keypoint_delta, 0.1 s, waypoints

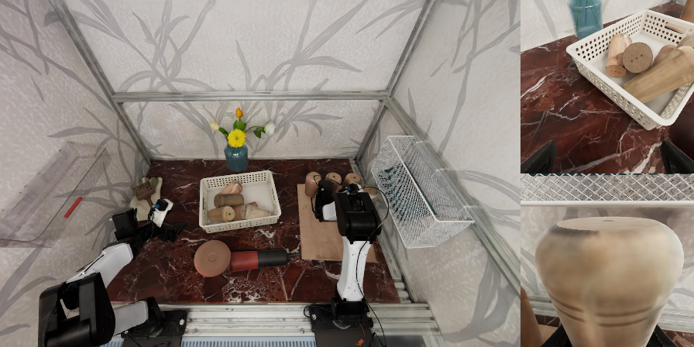R 419 777 497, 99 4 11, 11 0 -99, 59. L -333 751 409, 53 48 70, 80 -1 -60, 95. Camera 878, -1 76 65, 100 1 0

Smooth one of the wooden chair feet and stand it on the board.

R498502499504504461496503541 L501500499500500502498500500
